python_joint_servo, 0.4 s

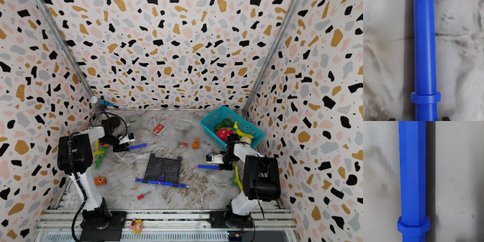R joints -6 94 50 -44 -13 -90, 269 -292 26, 6 23 -97, 100 -9 4, 37. L joints 8 119 78 -45 28 81, 395 283 21, 14 -46 -88, -96 -28 -1, 37. Camera -114 -55 889, 64 -1 -76, 0 -100 1
right.servo_j([-0.098, 1.647, 0.879, -0.765, -0.232, -1.578])
right.gripper.move(0.037)
left.servo_j([0.148, 2.078, 1.357, -0.779, 0.487, 1.417])
left.gripper.move(0.037)

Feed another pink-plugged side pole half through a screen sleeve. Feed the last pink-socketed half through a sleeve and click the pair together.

right.servo_j([-0.097, 1.667, 0.861, -0.760, -0.227, -1.568])
right.gripper.move(0.038)
left.servo_j([0.140, 2.078, 1.335, -0.764, 0.474, 1.399])
left.gripper.move(0.038)
